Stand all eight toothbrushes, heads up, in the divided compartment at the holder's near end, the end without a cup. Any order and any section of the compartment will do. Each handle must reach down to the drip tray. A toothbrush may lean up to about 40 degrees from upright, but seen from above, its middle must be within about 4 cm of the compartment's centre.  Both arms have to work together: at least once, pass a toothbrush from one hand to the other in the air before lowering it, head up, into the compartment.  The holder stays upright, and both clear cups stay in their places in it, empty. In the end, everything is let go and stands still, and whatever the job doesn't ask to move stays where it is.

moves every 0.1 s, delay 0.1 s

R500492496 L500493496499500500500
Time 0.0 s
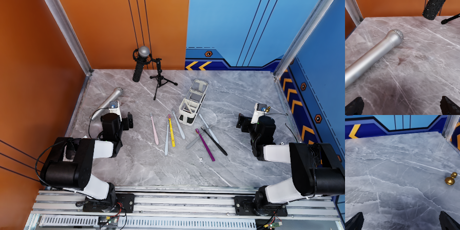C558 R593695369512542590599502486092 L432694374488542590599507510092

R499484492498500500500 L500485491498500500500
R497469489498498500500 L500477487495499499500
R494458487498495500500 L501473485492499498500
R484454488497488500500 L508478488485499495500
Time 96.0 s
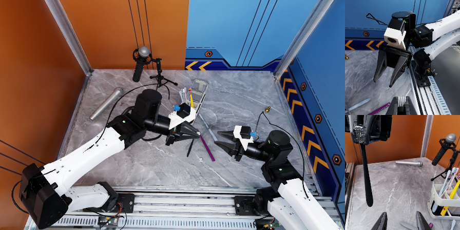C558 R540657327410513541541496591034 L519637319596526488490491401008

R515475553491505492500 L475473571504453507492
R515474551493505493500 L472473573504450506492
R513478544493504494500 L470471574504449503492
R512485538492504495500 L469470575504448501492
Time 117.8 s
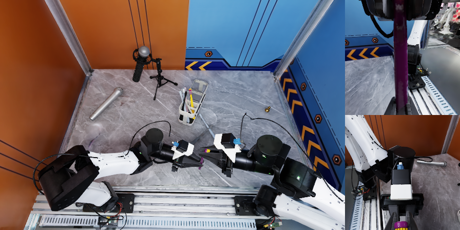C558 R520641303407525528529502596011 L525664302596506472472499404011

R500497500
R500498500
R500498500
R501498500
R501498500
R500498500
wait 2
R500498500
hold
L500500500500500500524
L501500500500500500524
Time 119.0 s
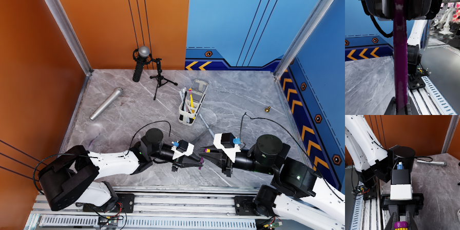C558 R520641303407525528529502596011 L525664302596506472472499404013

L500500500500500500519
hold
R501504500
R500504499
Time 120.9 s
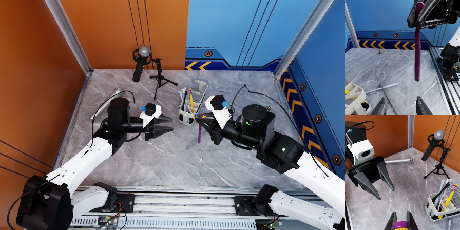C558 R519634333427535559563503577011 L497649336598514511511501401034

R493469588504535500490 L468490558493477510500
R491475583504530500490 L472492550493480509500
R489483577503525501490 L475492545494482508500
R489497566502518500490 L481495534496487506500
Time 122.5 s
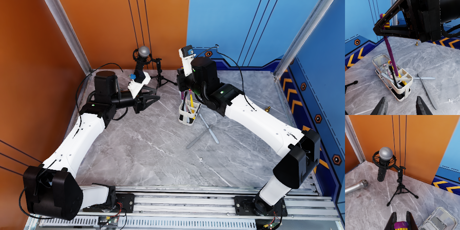C558 R507633384460535584590499543011 L484641361588527540542499409034

R499500503
R499500502
hold
hold
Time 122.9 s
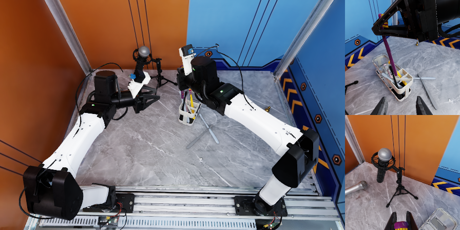C558 R506632385460535585590500543011 L484641362587527540542499409034

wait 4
R500501499501500500490
R500501499501501501490
R500510497
R501520496
R502531494
R504530494
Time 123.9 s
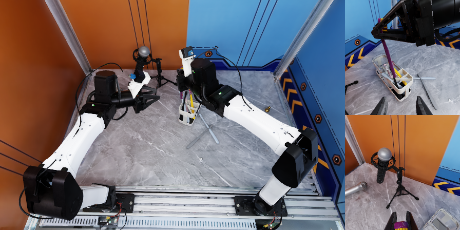C558 R506638385460535585590500543011 L484641362587527540542499409034

R504525493
R504520493503501502490
R504517493504501503490
R504515493504501503490
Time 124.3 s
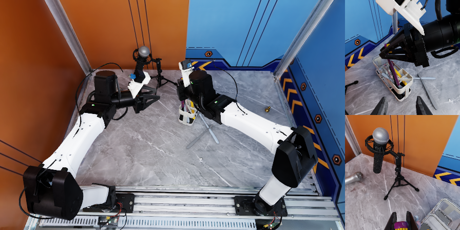C558 R507650384461538584590499543011 L484641362587527540542499409034

R504517492504501503490
R504519492504501503490
R504524491503501502490
R504525491503501502490
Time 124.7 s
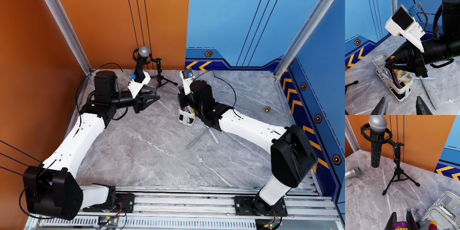C558 R508659383461537584591500542011 L484641362587527540542499409034

R503525492502500501490
R502527492
R500523494501500499490
R500521494
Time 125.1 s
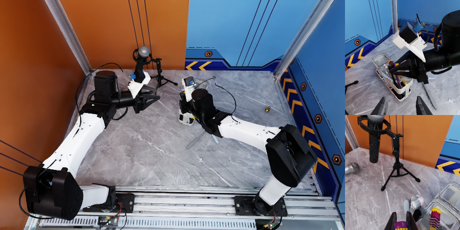C558 R510668381460535585591501542011 L484641362587527540542499409034

R500513495
R500509495
R500507495
R500508495
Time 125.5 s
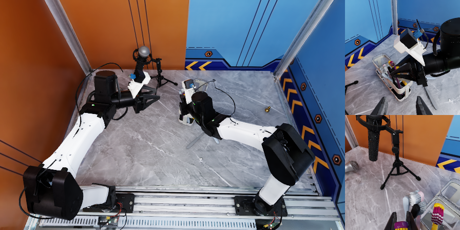C558 R510669381460534585591501542011 L484641362587527540542499409034

R500509494
R500509494
R500508495
R500505497
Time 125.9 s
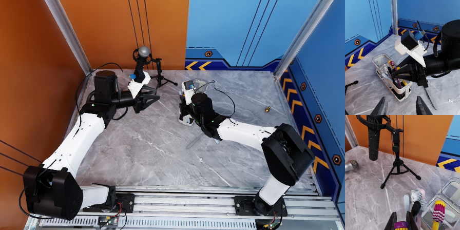C558 R510670380460535585591500542011 L484641362587527540542499409034

R501502499
hold
hold
hold
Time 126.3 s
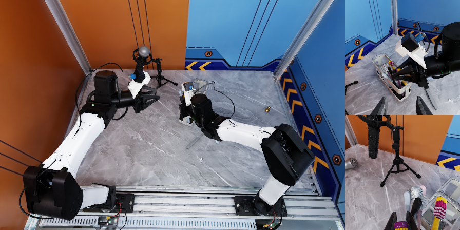C558 R510671380461535585591500542011 L484641362587527540542499409034

hold
R500500500499500500520
R500500500499500500520
R500500500499500500517
hold
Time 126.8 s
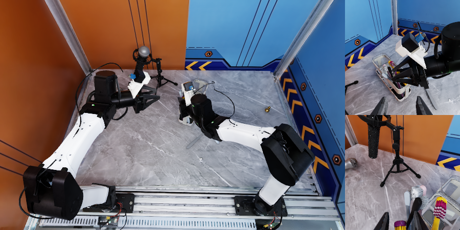C558 R510671380461535585591500542029 L484641362587527540542499409034

hold
hold
hold
R500498500
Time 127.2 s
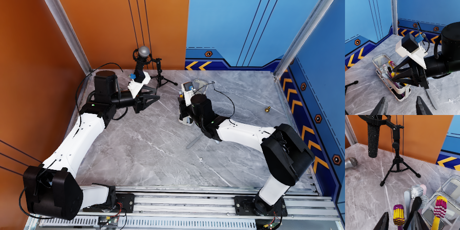C558 R510671380461536585591499542030 L484641362587527540542499409034

R501491499
R502484498
R506473491
R509462485501501503500
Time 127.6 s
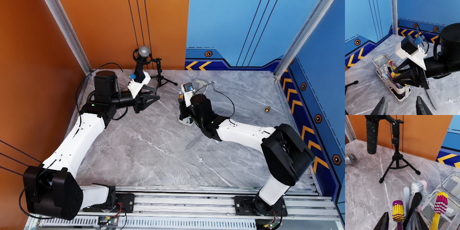C558 R510673379462539584591498542030 L484641362587527540542499409034

R515462474497502503500
R519473465491503503500
R523493463480506502500
R526510463471509501500
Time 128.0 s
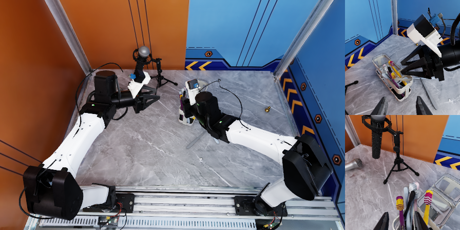C558 R514661371461541583591504541030 L484641362587527540542499409034

R527516471463513503500
R526512476460515505500
R525511479459518508493
R527519481457521507493
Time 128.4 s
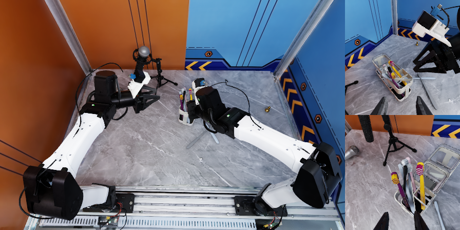C558 R519661365467562572594518528029 L484641362587527540542499409034

R526536479455522505500
R525543476454523504500
R524544476455525504500
R523539477458527505500
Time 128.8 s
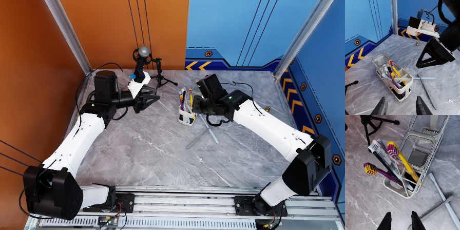C558 R525667363475583550595530497024 L484641362587527540542499409034

R521540479460529504500
R521542478461530503500
R519545480462530501500
R519547480462531500500
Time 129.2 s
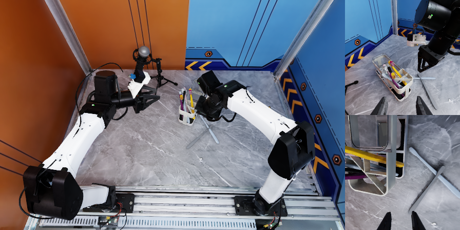C558 R531679360482596523588526461024 L484641362587527540542499409034

R518543482466528500500
R517538484469525499500
R513526486477519499500
R509517488482514500500
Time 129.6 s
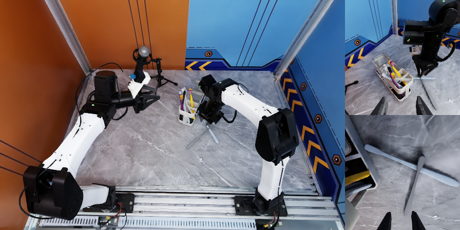C558 R537695358485599496572508431024 L484641362587527540542499409034

R505507488488509500500
R504502490491505500500
R503500491493503500500
R504501491494502500500
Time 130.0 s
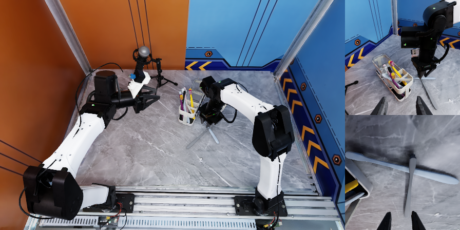C558 R537696358484598492568505427024 L484641362587527540542499409034

R505502491494502499500
R505502491494502499500
R505502492495502499500
R503502494496501499500
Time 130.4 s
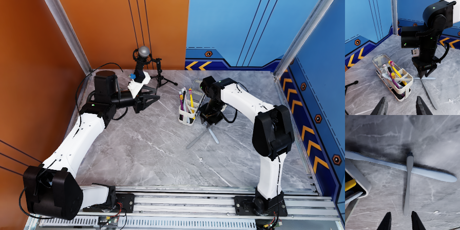C558 R537696357484598489567503426024 L484641362587527540542499409034

R502501497
R500501498
hold
hold
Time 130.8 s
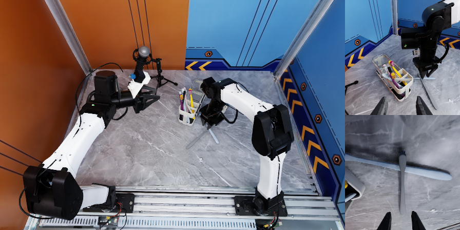C558 R538697355485598486567500426024 L484641362587527540542499409034

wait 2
R499504504502500501500
R498510507504500502500
R500521506503500502500
R503532503
R504535500
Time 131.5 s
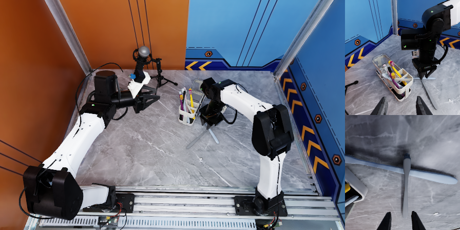C558 R538699356484598488566502425024 L484641362587527540542499409034

R502534500500500500500
R500526501
R499520502
R500515501
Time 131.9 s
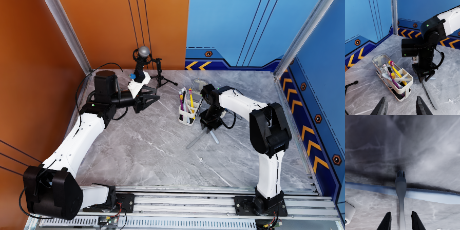C558 R539708356484598487566500425024 L484641362587527540542499409034

R500512500
R501510499
R501508498
R501507498499499499494
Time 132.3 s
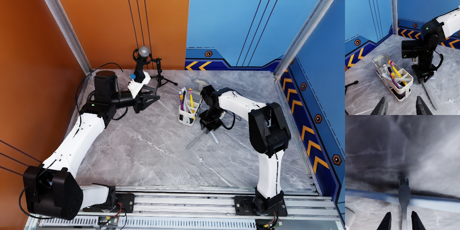C558 R538710356483598488566502425024 L484641362587527540542499409034

R501506498499499499494
R502506498
R501504498
R501502499
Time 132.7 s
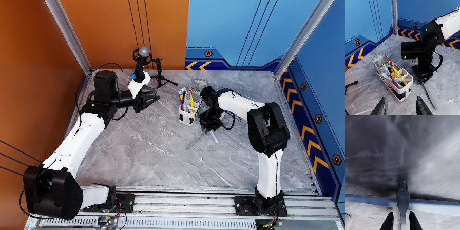C558 R539711356484598487566501425018 L484641362587527540542499409034

R501501499
R500500499500499500482
R500500499500500500482
R500500499500500500495
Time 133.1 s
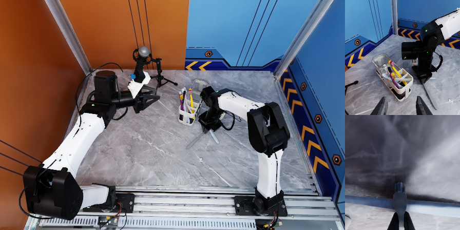C558 R539711356484598487566501425005 L484641362587527540542499409034

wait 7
R503491499501500498496
R505483498502500497496
R504467500506498495496
R503451503510496494496
R496434509519490495496
R488424515525484497496
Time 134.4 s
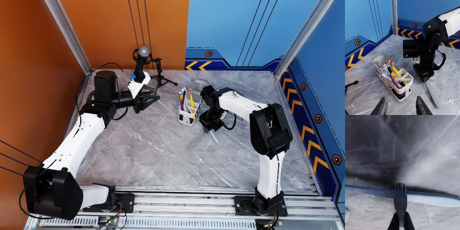C558 R539704355488599491569502427005 L484641362587527540542499409034

R484424515530476498496
R483429515532472498496
R483434515533469497496
R481435518535468496496
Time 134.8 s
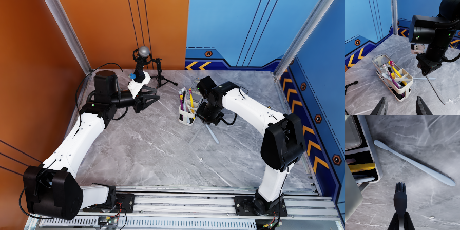C558 R534685356488598515585518450005 L484641362587527540542499409034

R479433520537468495496
R477430521539468495496
R476426522541469495496
R475423523543470495496
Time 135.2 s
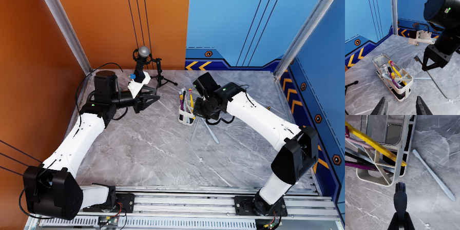C558 R528671359485592536596523482005 L484641362587527540542499409034

R474421523544472494496
R473420522545474493496
R471420521545477493496
R470420520544479493496
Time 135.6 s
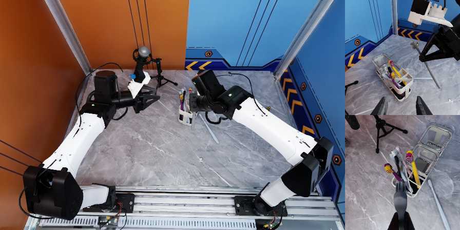C558 R520654362476576560597516519005 L484641362587527540542499409034

R471427523539483496496
R473434526535486498496
R475449535527492501496
R474461542521495503496
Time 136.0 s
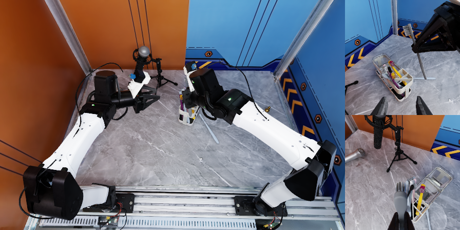C558 R513642367468559574591499540005 L484641362587527540542499409034

R474474546515498504496
R477482545511500504496
R484480536509501505496
R487475527509500506496
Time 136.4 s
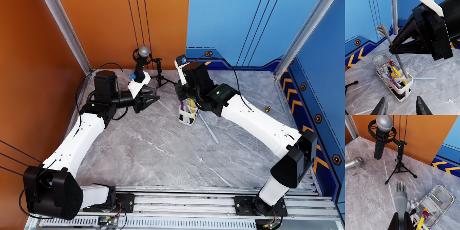C558 R506643378467554577590493543005 L484641362587527540542499409034

R491471517509500507496
R493469512508500508496
R493471510508500507496
R494472510507500507496
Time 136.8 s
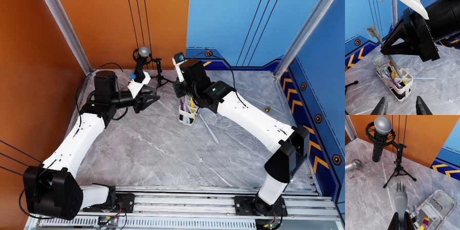C558 R505643381468553578590492543005 L484641362587527540542499409034

R494473510507500507496
R494474510507500507496
R495478508506500506496
R497486505504500504496
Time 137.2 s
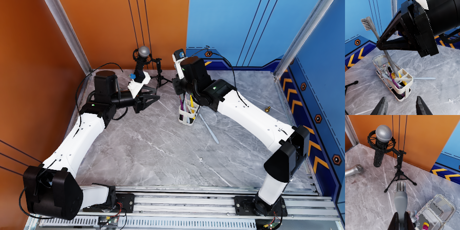C558 R504638383466548581590494542005 L484641362587527540542499409034

R498493503
R499499501
hold
hold
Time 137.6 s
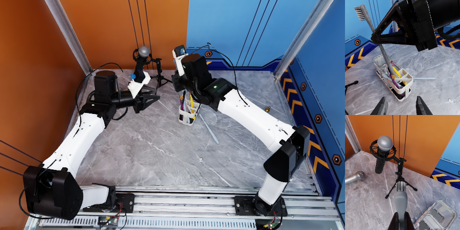C558 R504636384464546582590495542005 L484641362587527540542499409034

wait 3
R501499498502500501496
R502496496504499502496
R504509494503499501496
R508520490
R509519489
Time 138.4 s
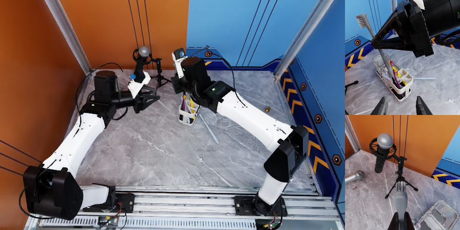C558 R504643384465546581590494543005 L484641362587527540542499409034

R507512490503500502496
R505503493504500504496
R504500494505500504496
R505505493505500504496
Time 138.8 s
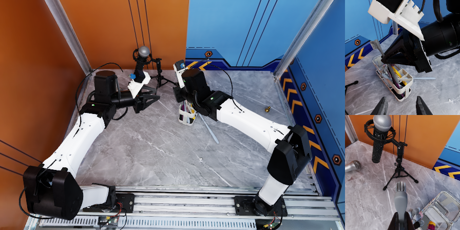C558 R505652382465548581590493543005 L484641362587527540542499409034

R506510492504500504496
R506514492504500503496
R506514493504500504496
R506515493505500504496
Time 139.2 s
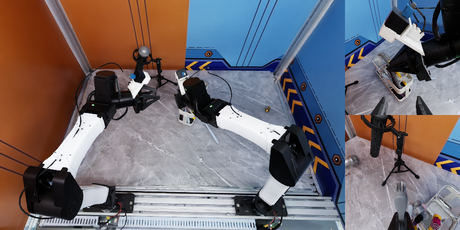C558 R506660381465548581590493543005 L484641362587527540542499409034

R506516492505500504496
R506518492504500503496
R506518493504500503496
R506518493503500503496
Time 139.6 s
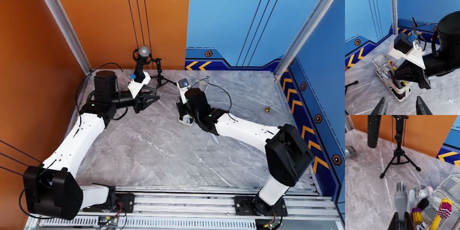C558 R509672378465547581590493543005 L484641362587527540542499409034

R506520494
R505516495502500501496
R503513496
R502508498
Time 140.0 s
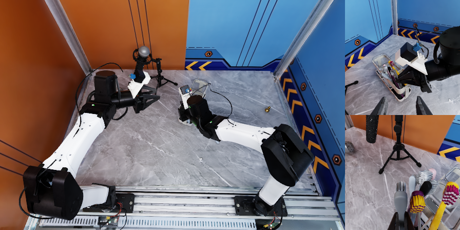C558 R510677377464545582590494543005 L484641362587527540542499409034

R502507498
R502506497
R503507497
R503507497
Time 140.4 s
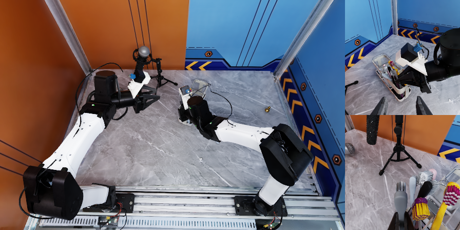C558 R510677377463544582590494543005 L484641362587527540542499409034

R502506497
R501504498
R501502499
hold
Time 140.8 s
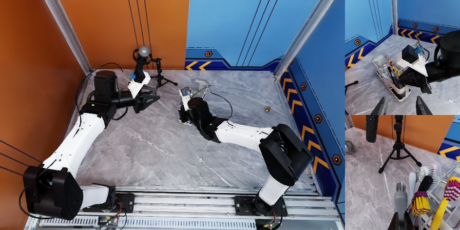C558 R510678376464545582590494543005 L484641362587527540542499409034

hold
hold
hold
R500501500499500499520
R500500500499500499520
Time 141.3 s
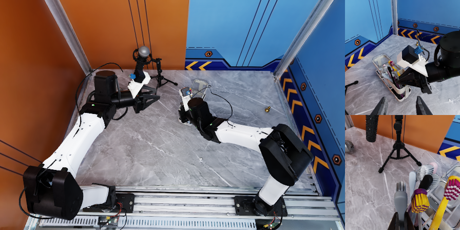C558 R510678376464545582590494543008 L484641362587527540542499409034

R500500500499500499515
hold
hold
hold
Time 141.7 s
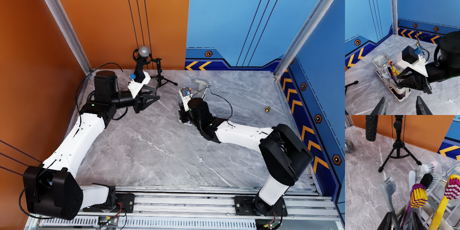C558 R510679376464545581590494543023 L484641362587527540542499409034

R500498500
R500496500
R500489500
R502482499501501502500
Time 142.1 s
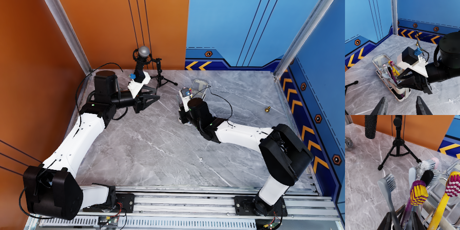C558 R511680376465547581590493543023 L484641362587527540542499409034

R503466492503500503500
R504451484505499505500
R511443475507495508500
R515446468508491510500
